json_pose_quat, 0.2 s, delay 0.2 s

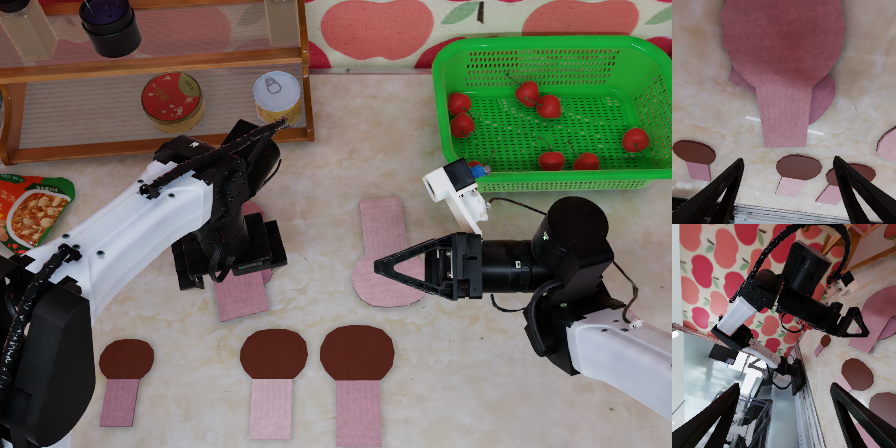R 281 -56 231, 0 100 -1, 41 -1 -91, 93. L 347 135 73, 0 0 -100, 26 -97 0, 91. Camera 0 1 848, 48 0 -88, -1 -100 0
{"right": {"position": [0.281, -0.056, 0.231], "rotation": [0.689, -0.693, -0.150, -0.150], "gripper": 0.093}, "left": {"position": [0.347, 0.135, 0.073], "rotation": [0.002, -0.991, -0.131, 0.000], "gripper": 0.091}}

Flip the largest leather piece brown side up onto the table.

{"right": {"position": [0.282, -0.055, 0.229], "rotation": [0.688, -0.695, -0.146, -0.149]}, "left": {"position": [0.350, 0.135, 0.071], "rotation": [-0.001, -0.992, -0.129, 0.000], "gripper": 0.093}}
